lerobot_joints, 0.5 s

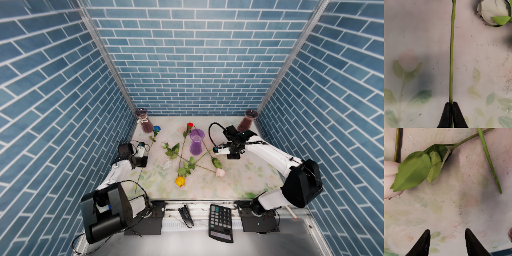R joints 25 90 70 -63 5 -62, 280 -192 123, 14 -3 -99, 99 -5 14, 43. L joints 22 73 36 -28 14 26, 271 374 66, 47 -7 -88, -12 -99 2, 4. Camera -57 61 803, 64 -1 -77, -1 -100 1
{"right_j1.pos": 25.0, "right_j2.pos": 90.4, "right_j3.pos": 70.2, "right_j4.pos": -62.8, "right_j5.pos": 4.9, "right_j6.pos": -62.4, "right_grip.pos": 46, "left_j1.pos": 22.5, "left_j2.pos": 73.3, "left_j3.pos": 36.0, "left_j4.pos": -27.9, "left_j5.pos": 14.2, "left_j6.pos": 25.6, "left_grip.pos": 4}

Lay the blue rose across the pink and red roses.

{"right_j1.pos": 7.6, "right_j2.pos": 89.9, "right_j3.pos": 74.3, "right_j4.pos": -71.8, "right_j5.pos": 1.0, "right_j6.pos": -63.0, "right_grip.pos": 48, "left_j1.pos": 22.4, "left_j2.pos": 73.3, "left_j3.pos": 36.0, "left_j4.pos": -27.3, "left_j5.pos": 14.6, "left_j6.pos": 25.9, "left_grip.pos": 1}
